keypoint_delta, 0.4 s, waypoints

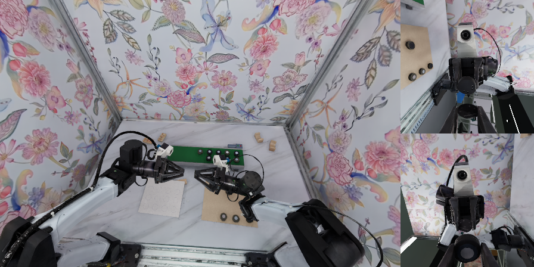R -9 570 287, -96 -13 23, -14 99 -4, 29. L -78 557 292, 99 17 -3, 17 -99 0, 24. Camera 809, -1 76 65, 100 1 0

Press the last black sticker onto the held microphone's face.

R501501500499505501500491501 L514503500500505501501496501
